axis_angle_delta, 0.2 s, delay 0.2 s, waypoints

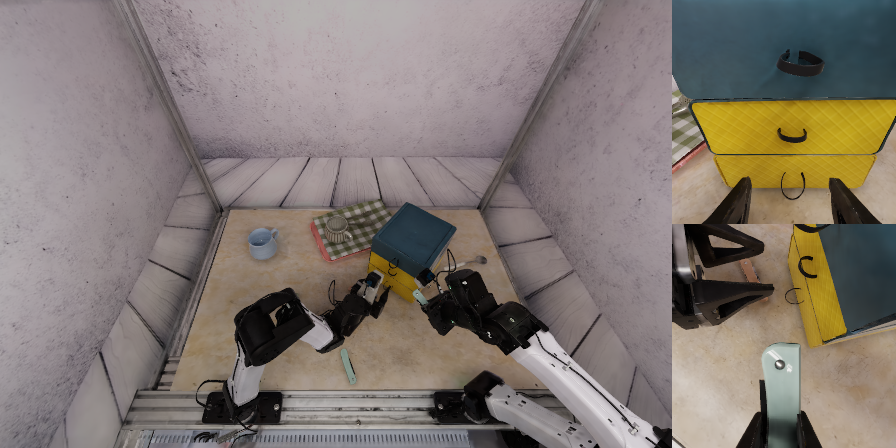R 203 -187 194, 52 30 -80, 60 -79 10, 23. L 308 -78 125, 76 -63 -15, -64 -77 0, 48. Camera -129 57 903, 66 0 -75, 0 -100 0

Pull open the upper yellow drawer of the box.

right position: 0.1 0.1 0.1; rotation: 0.76 -0.62 0.20 0.8; gripper: 0.0
left position: -0.1 -0.3 -0.2; rotation: -0.83 0.41 0.37 0.2; gripper: 4.9
